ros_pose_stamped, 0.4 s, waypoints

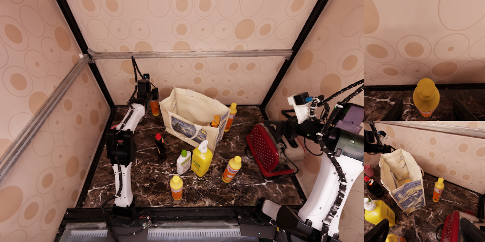R 254 -296 433, 80 45 -41, 49 -87 0, 95. L 640 243 249, 91 -1 -40, -1 -100 0, 66. Camera -129 60 881, 64 -1 -77, -1 -100 0
right_pose: {position: {x: 0.2540, y: -0.2960, z: 0.4334}, orientation: {x: -0.811, y: -0.214, z: -0.527, w: 0.138}}
right_gripper: {position: 0.0946}
left_pose: {position: {x: 0.6401, y: 0.2425, z: 0.2486}, orientation: {x: 0.838, y: -0.004, z: 0.546, w: 0.003}}
left_gripper: {position: 0.0661}

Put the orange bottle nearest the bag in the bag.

right_pose: {position: {x: 0.2538, y: -0.2958, z: 0.4335}, orientation: {x: -0.810, y: -0.215, z: -0.527, w: 0.138}}
left_pose: {position: {x: 0.6663, y: 0.2436, z: 0.2290}, orientation: {x: 0.838, y: -0.001, z: 0.546, w: 0.001}}
left_gripper: {position: 0.0669}
